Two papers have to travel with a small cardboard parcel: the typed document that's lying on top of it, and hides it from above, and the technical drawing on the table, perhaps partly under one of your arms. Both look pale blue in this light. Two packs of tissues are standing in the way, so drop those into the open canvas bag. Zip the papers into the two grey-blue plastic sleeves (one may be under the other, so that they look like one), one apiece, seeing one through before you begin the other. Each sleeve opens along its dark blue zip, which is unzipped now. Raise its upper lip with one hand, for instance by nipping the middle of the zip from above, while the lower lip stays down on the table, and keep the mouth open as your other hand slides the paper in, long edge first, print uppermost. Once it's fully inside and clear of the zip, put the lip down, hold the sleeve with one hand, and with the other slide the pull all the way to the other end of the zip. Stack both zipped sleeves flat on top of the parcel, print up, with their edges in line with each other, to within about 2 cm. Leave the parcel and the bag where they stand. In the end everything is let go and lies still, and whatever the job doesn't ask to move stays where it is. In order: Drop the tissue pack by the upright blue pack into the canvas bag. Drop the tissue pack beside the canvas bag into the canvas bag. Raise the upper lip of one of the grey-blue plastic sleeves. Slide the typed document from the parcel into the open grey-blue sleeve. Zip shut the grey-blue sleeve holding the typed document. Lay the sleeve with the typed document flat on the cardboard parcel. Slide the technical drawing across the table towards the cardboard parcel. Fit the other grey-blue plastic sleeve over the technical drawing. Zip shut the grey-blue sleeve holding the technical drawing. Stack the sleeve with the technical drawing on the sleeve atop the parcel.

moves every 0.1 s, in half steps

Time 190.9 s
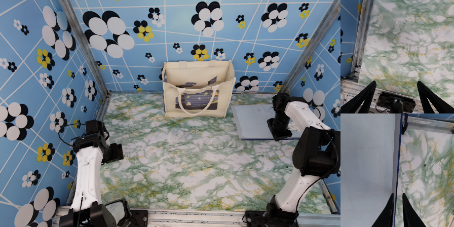C552 R623698363523597493503492400016 L428686335494597524596499527083

R517398470524458470500
R520402466524456466500
R524410473526454465500
R525414479528454464500
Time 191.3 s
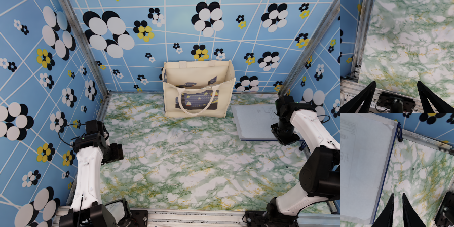C552 R622689353531595501523494403016 L428686335494597524596499527083

R524428498524466470500
R523438517524478477500
R522452531522490483500
R520460530522494485500
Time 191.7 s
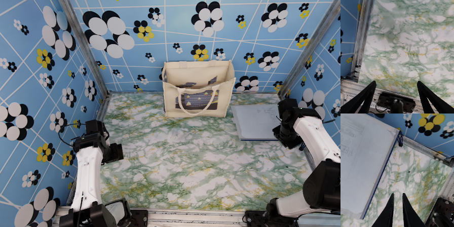C552 R622685349537593507536493407016 L428686335494597524596499527083

R519460529523498487500
R519460529523500487500
R515462526522500490500
R511468519518500492500
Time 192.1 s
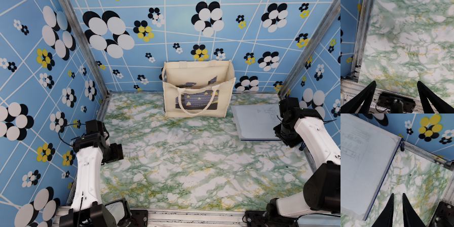C552 R624683351540591512537496407016 L428686335494597524596499527083

R508478514513500495500
R505488509506500499500
R501496506
hold
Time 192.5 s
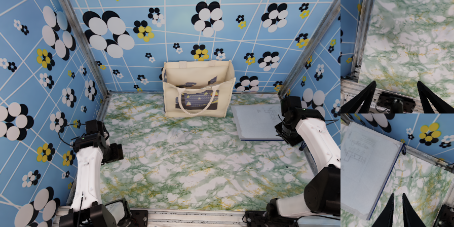C552 R625680353542589517537500407016 L428686335494597524596499527083

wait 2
R499504498
R497504499
R497506499
R497506499
R497504499
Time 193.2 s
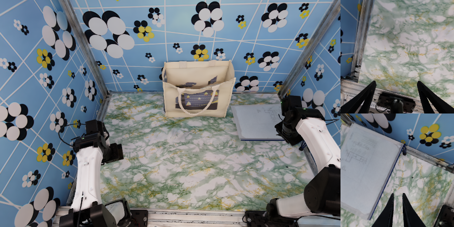C552 R625679353542589518537501407016 L428686335494597524596499527083

R497504499
R497502499
hold
hold
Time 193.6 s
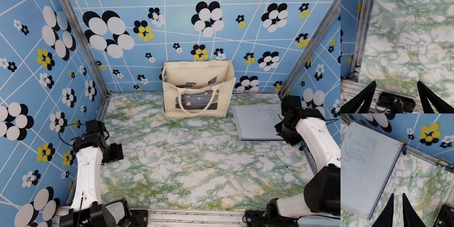C552 R625680353542589517537500407016 L428686335494597524596499527083

hold
hold
hold
hold
